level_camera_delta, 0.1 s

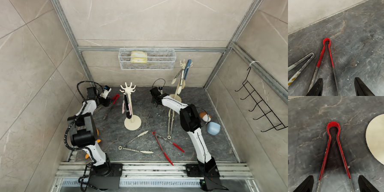R 140 833 645, 15 78 61, 98 -2 -22, 70. L -276 741 585, 33 67 67, 88 5 -48, 49. Camera 885, 1 77 64, 100 -1 0

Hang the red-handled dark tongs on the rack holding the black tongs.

R499516513501498501501 L489523517492501501501
